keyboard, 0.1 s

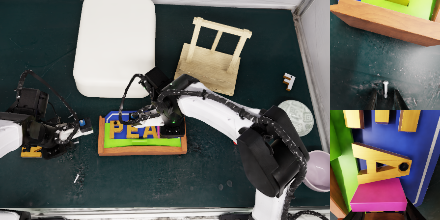R 70 823 288, 0 100 1, -3 -1 100, 53. L -217 844 241, 37 92 12, 29 1 -96, 26. Camera 860, 6 92 38, 100 -7 0

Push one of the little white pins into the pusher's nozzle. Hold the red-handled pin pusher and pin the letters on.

R> x42 L> x1
